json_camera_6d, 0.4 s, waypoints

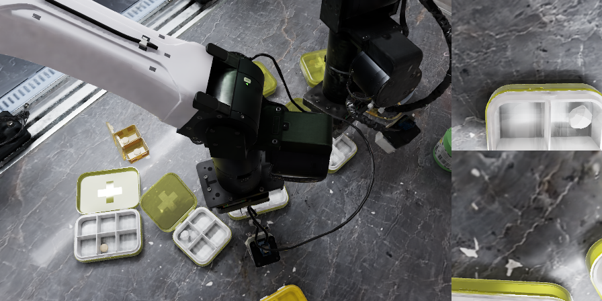R 24 73 566, 8 49 87, -96 28 -6, 13. L 177 -35 612, 12 60 79, -75 58 -32, 7. Camera 569, 0 -46 -89
{"right": {"position": [0.024, 0.073, 0.566], "rotation": [0.271, 0.829, -0.490, -0.959, 0.276, -0.064], "gripper": 0.013}, "left": {"position": [0.177, -0.035, 0.612], "rotation": [0.650, 0.558, -0.516, -0.751, 0.576, -0.324], "gripper": 0.007}}

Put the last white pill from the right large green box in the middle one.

{"right": {"position": [0.023, 0.077, 0.573], "rotation": [0.272, 0.828, -0.490, -0.960, 0.269, -0.078], "gripper": 0.027}, "left": {"position": [0.175, -0.032, 0.629], "rotation": [0.653, 0.581, -0.486, -0.751, 0.582, -0.313], "gripper": 0.008}}
